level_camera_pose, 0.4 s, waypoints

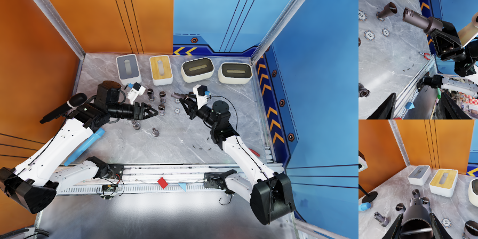R 57 609 315, -73 18 66, 69 25 68, 36. L -82 599 236, 87 48 10, 49 -84 -25, 61. Camera 849, 5 94 33, 100 -5 0
R514652329427518566569525568036 L480650309587548510549416475061

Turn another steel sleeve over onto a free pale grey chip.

R512670344450568554577507563024 L478671306558580517574458447062
